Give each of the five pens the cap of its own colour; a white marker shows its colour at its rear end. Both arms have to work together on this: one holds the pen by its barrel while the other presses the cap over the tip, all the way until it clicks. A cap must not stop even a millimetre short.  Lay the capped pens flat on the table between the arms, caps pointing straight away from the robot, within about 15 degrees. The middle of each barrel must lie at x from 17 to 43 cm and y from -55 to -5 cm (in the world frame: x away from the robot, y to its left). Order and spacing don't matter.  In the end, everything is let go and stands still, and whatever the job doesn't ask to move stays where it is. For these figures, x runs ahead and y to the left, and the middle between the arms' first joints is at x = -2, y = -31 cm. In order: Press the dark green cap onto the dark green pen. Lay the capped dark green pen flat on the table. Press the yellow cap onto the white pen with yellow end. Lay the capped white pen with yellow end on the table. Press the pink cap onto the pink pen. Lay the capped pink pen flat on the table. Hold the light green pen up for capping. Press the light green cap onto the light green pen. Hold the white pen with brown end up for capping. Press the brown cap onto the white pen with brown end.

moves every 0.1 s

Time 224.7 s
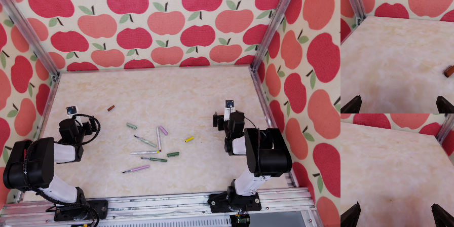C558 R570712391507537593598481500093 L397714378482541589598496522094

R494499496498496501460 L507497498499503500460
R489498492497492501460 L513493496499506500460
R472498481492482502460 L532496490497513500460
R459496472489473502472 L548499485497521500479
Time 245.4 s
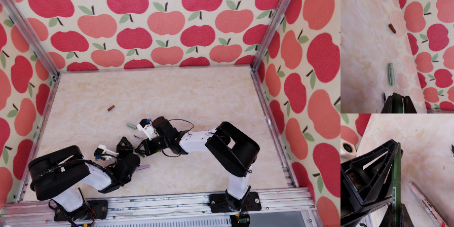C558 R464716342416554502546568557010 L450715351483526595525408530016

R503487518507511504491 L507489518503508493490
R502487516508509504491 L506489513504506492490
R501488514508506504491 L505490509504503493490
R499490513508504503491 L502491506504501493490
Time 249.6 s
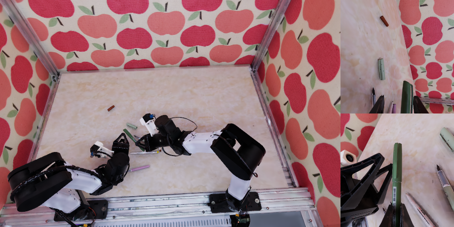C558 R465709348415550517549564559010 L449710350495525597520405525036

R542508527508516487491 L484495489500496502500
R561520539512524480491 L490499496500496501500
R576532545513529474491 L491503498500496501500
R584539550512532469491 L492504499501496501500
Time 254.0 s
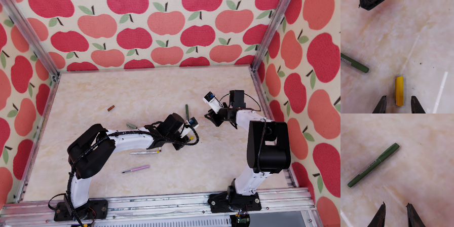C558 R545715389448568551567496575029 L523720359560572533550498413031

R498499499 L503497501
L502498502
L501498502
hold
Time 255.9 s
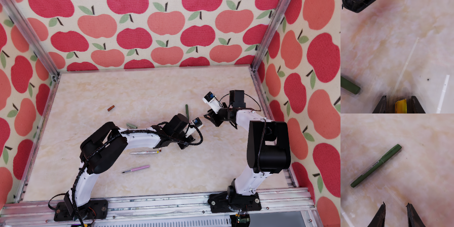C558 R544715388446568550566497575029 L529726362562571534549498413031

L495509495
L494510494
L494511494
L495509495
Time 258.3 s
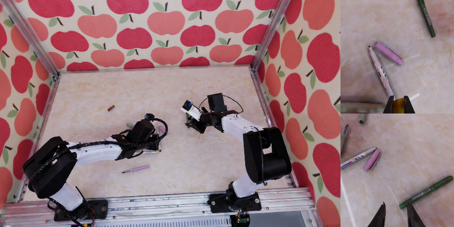C558 R516712372434568532539495592029 L485718355544573553590460481013

R431519435497473499500 L428457529510434456490
R432517439498473500500 L426456529515434456490
R436517446499476500500 L423459528522434457490
R442519451499478499500 L419461527527434459490
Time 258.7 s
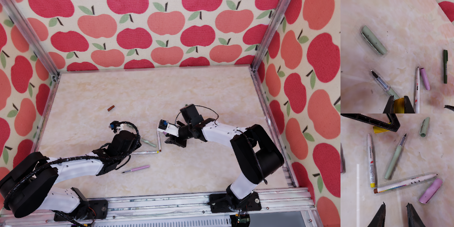C558 R492717352428569508508496600029 L461717356522559577571436529013

R455513464499484500500 L418466526532436462490
R465506476500489501500 L419467524535438466490
R480501489501495501500 L432470521534447472490
R490500495 L443473517533456477490
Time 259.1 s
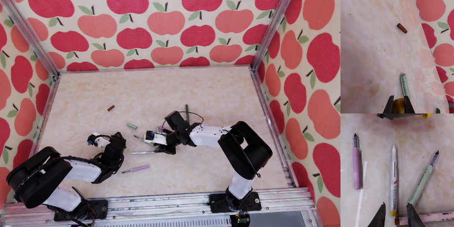C558 R481719344427568499495496600029 L440719359487541590535417543013

R496501498 L462472514528469482490
R498501498 L475474512523478485490
R498501497 L487472511519486488490
R498501497 L491476509514490491490
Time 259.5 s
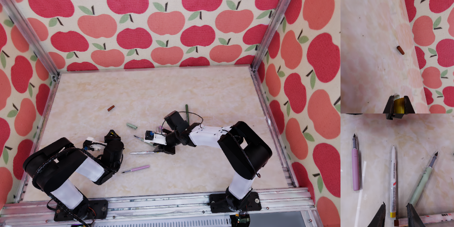C558 R481719344427568499495495600029 L434717360474530592520409536013

R498501497 L492480507511492494490
R499501498 L493483506509494495490
L494484506508494495490
L494486506507494496490
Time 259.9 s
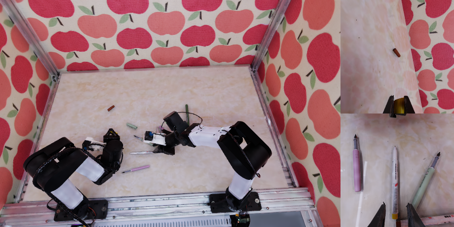C558 R480720343427569499495496600029 L433715361472527592517407533013

L495489505506495497490
L498490505504497497490
L500493505503499498490
L502496503
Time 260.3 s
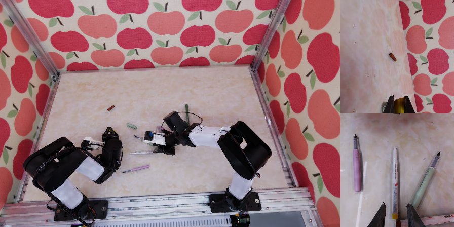C558 R480720343427569499495496600029 L432713362470524592514405530013

L502498502
L502499501
hold
hold
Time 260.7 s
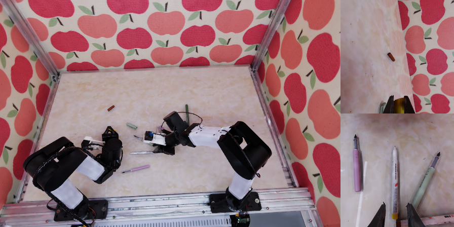C558 R480720343427569499495496600029 L432713362470524592513405529013

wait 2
R496500500
R493500499
R483501498
R476501498
R474504499500500501500
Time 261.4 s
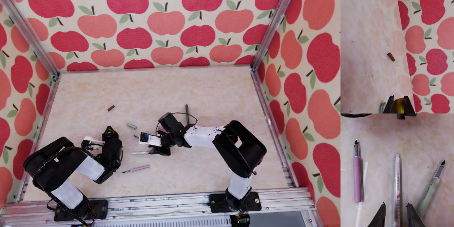C558 R474720342427569497493496600028 L432713362470524592513405529013

R476506500
R485512502
R491516502
R496515503
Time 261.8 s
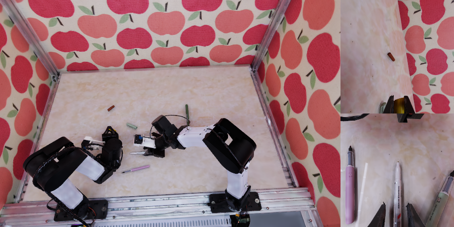C558 R469725342427569497493497600028 L432713362470524592513405529013

R499514503
R501511501
R502509499
R504508498
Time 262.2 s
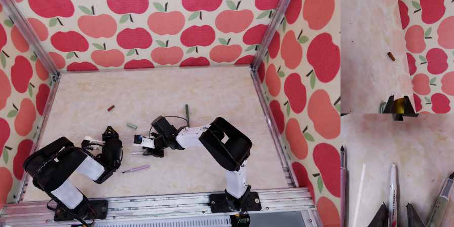C558 R468726343426567499494495600028 L432713362470524592513405529013

R505507497
R506507496
R506508496
R506508496
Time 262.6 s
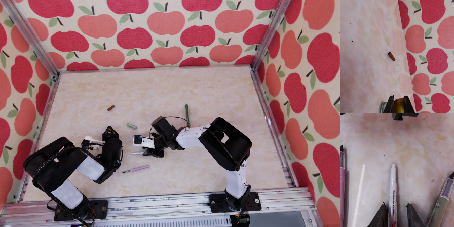C558 R468727343426567499494495600028 L432713362470524592514405529013

R505506497
R503503499499500499472
R503503499499500499472
R503503499499500499490
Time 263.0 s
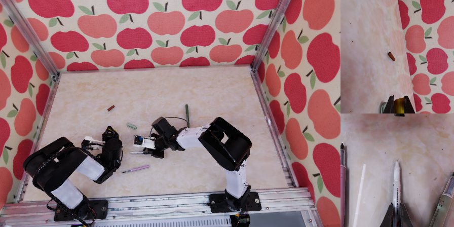C558 R469727342426568499494495600009 L432713362470524592514405529013

R503503499499500499492
R503503499499500499492
R502503499499500498492
R502503498
R502503498
R502492499
R502482499
R502470499497502498492
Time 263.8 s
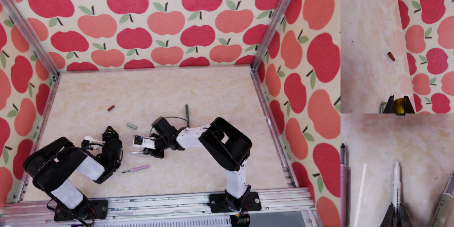C558 R469727342428569497494497600009 L432713362470524592514405529013

R500459500495505499492
R494452503489512502492
R488448507484520504492
R485450508474530508492
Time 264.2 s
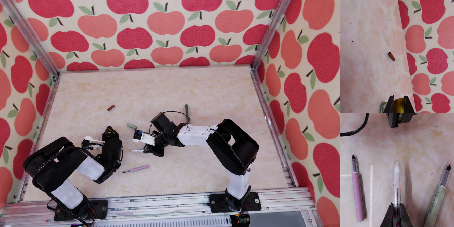C558 R470720342429571497507511599009 L432713362470524592514405529013

R483451507466537510492
R482451507463540515492
R479448507463541520492
R479456507470535523492 L506500498500502500490
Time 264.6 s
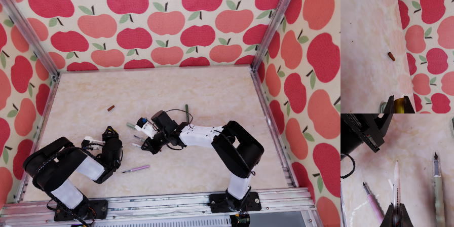C558 R469715345425567503543544579009 L432713362470524592514405529013

R480467506476529523492 L513499497500504500490
R481480506486519520492 L525500493500508500490
R481486506494512517492 L535501491500512500490
R481484507500506514492 L529501492500510500490
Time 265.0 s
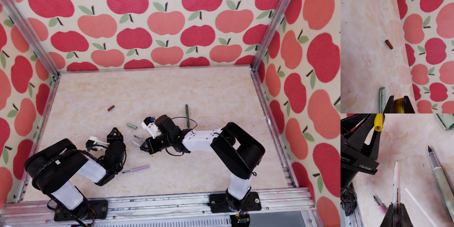C558 R469717345420560508553562558009 L440713360479524595516405528013

R484483507503503511492 L518501495500506500490
R486479507505501510492 L507501498
R488478507506500509492 L503501499
R489480505505500508492 L502501499
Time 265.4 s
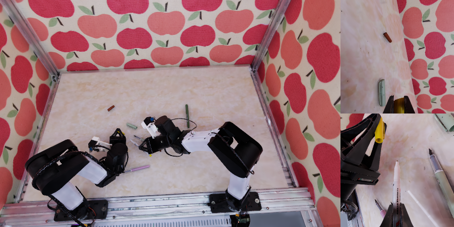C558 R467717346419557510552564556009 L443713360482524595517405527013

R490481505505499507492 L502501499
R491483504505499506492 L502501499
R493486503504499505492 L502501499
R494488502503499504492 L502501499
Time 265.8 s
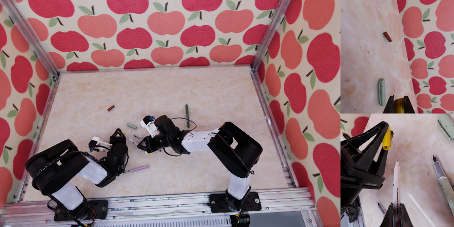C558 R466714347417554511550565558009 L443713360483524595517405527013

R496490502502500503492
R497492501
R498493501
R499494501
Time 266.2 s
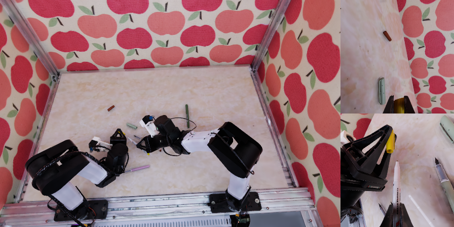C558 R465714347416553511549565559009 L444713359483524596517405527013

R499494501
R499495501
R499497501
hold
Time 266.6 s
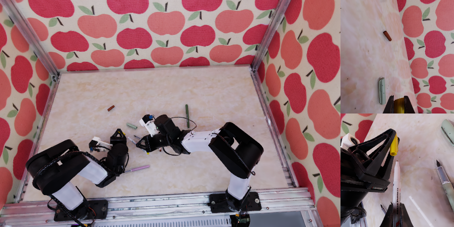C558 R465712347415552512548565559009 L444713359483524596517405527013

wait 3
R500499501503498500492 L498501500
R499497501506496500492 L497501500
R499498501506497500492 L497501500500499501490
R500499501504497500492 L496501500
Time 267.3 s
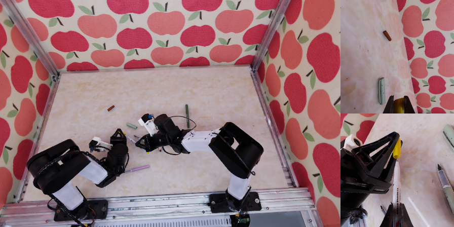C558 R464711347415551512547563562009 L444713360483524596517405527013

R501501500502498499492 L496501500
L496500500
L496500500
R502503499 L496501500
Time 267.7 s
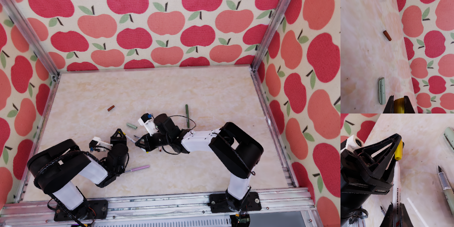C558 R464711348415551512546562563009 L444713360483524596517405527013

R502503499 L497501499
R502503499 L497501499
R501502499 L497501499
L498500500
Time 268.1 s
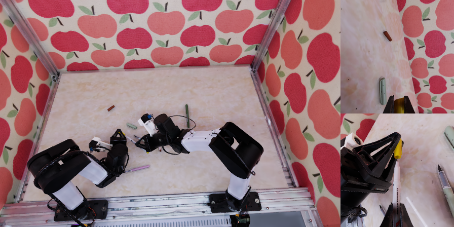C558 R464711347415552512546562564009 L443713359483524596518405527013

hold
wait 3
L503500499
L506500498500502499490
L509500497500503499490
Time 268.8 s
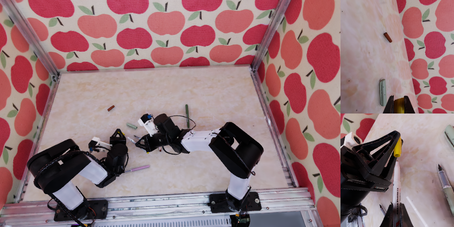C558 R464711347415552511546562564009 L443713359482524596518405527013

L512500497499504499490
L514500496499505499490
L514500496499505499490
L511499497500504499490
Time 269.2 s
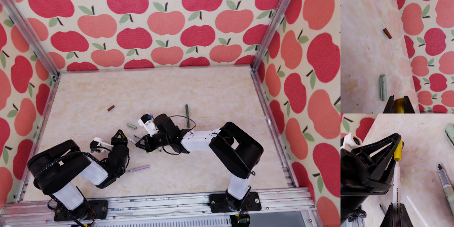C558 R465711347415552511546562564009 L445713358485524596519406527013

L509499498500503499490
L507499499
L506499499
L506499499
L507499499
L506499499
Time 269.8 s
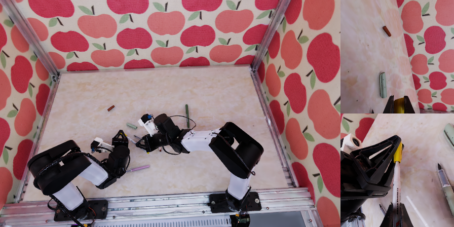C558 R465711347415552511546562564009 L446713358486524596520406526013

L504499500
L502499500
L502499501
L502500501
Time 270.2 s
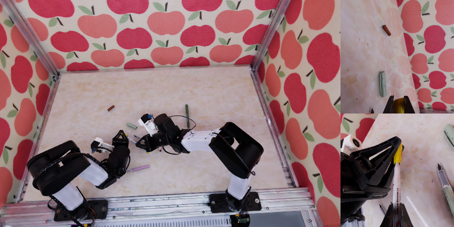C558 R465711347415552511546562564009 L446713358486524596519405526013

L502500501
L502500501
L502500501
L502500501
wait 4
R498500500499501500492 L504500498
R496500502 L506501496
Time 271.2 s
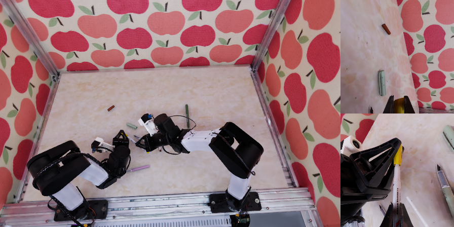C558 R465711348415552512547562563009 L447713358487524596519405526013

R494500503 L507501494
R493500503499500499492 L506501493
R492501502 L505502492
R492502503 L507503491
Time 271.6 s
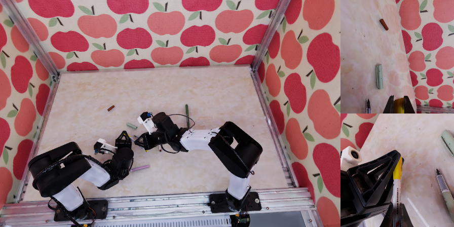C558 R463710349416552513548563561009 L450712356487523597518405525013

R492504503 L506504491
R489503505 L510503490
R488502508 L514502489
R487500511 L519500489499503501490
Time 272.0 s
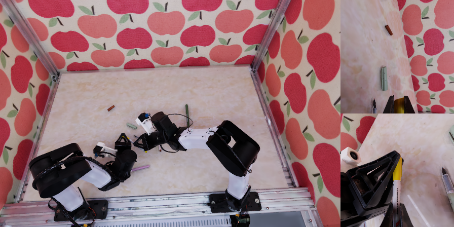C558 R462711348415553508545563563009 L449713354481523595517405526013

R486499514501504500492 L525499489499505501490
R485498518502505501492 L529498489499507501490
R486498520502507501492 L531497491499509500490
R486497522503508501492 L534496493499511500490
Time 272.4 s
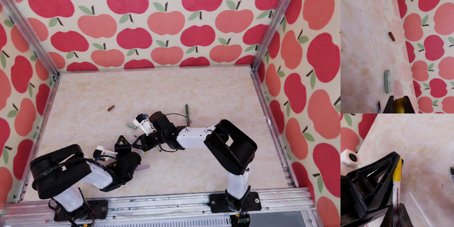C558 R460712346415553503542564564009 L447714351474522594517405527013

R488496523503509501492 L536495495499513499490
R488495524504510501492 L536495497499514498490
R489495525504511501492 L537494498499515498490
R489495525504511501492 L537495498499515498490
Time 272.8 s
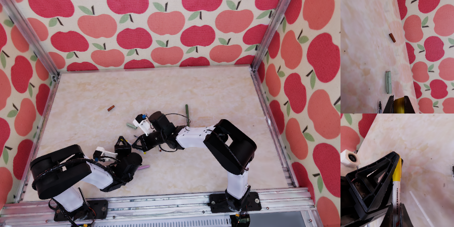C558 R460712346415553501542565564009 L447714351473522594517405527013

R489495525504511501492 L537494498499515498490
R489495525504511501492 L537495498499515498490
R489495526504511501492 L537495498499515498490
R489495525505511501492 L537495498499515498490
R494495522505511501492 L530495504499515498490
R499495518505511501492 L522495509499515498490
R502495515505511501492 L517494513499515498490
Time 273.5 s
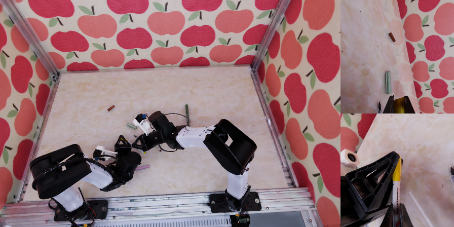C558 R460712347416554504543564564009 L447714352475523594518406528013

R506496510504510501492 L512495515499514498490
R506496507503508502492 L511495510500512498490
R504497505503505501492 L509496505501509498490
R502498502502503501492 L507497501501506498490
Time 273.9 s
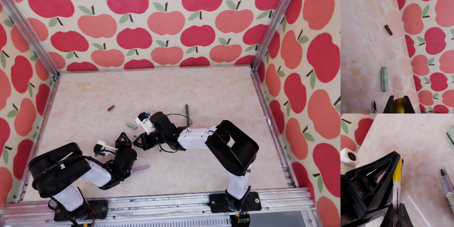C558 R461712349416553510547563561009 L449713355482524595519406527013

R502498502 L505498500501505498490
R502499502 L505499500501505498490
R502499501 L505499499501505498490
R502500501 L505499499500504499490
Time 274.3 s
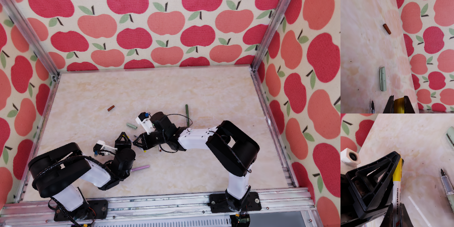C558 R462711349416553511547564561009 L449713355484523596519405526013

R502501501 L504500499499503500490
R501501501 L504501500
L503501500
L502501499
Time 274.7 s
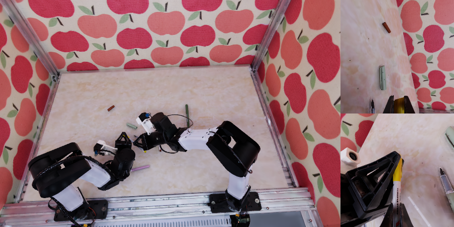C558 R462711349416553511548563561009 L449713355485523596519405526013

L502501499
hold
hold
hold
hold
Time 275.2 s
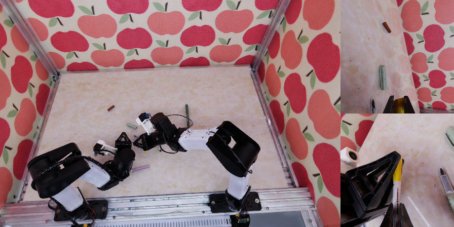C558 R462711348416553511548563561009 L449713355485524596519406526013

hold
hold
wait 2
L502500500500501499524
L502500500500501499524
